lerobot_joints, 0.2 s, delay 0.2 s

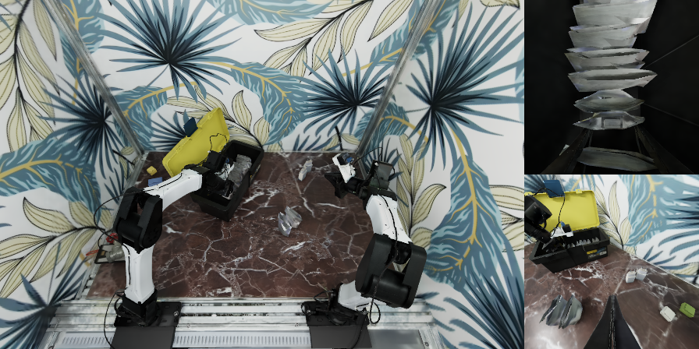R joints -20 85 61 -16 -54 -35, 401 -301 235, 69 62 -38, 67 -74 0, 0. L joints -25 119 90 -34 0 0, 456 93 81, 40 -19 -89, -43 -90 0, 57. Camera -118 -58 894, 62 -1 -78, -1 -100 0
{"right_j1.pos": -20.1, "right_j2.pos": 84.9, "right_j3.pos": 60.8, "right_j4.pos": -16.3, "right_j5.pos": -54.2, "right_j6.pos": -35.2, "right_grip.pos": 0, "left_j1.pos": -24.9, "left_j2.pos": 118.6, "left_j3.pos": 90.5, "left_j4.pos": -34.4, "left_j5.pos": -0.2, "left_j6.pos": -0.1, "left_grip.pos": 61}

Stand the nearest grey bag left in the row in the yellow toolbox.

{"right_j1.pos": -20.1, "right_j2.pos": 84.9, "right_j3.pos": 60.8, "right_j4.pos": -16.3, "right_j5.pos": -54.2, "right_j6.pos": -35.2, "right_grip.pos": 0, "left_j1.pos": -25.0, "left_j2.pos": 120.3, "left_j3.pos": 92.4, "left_j4.pos": -33.1, "left_j5.pos": -0.4, "left_j6.pos": -0.1, "left_grip.pos": 43}
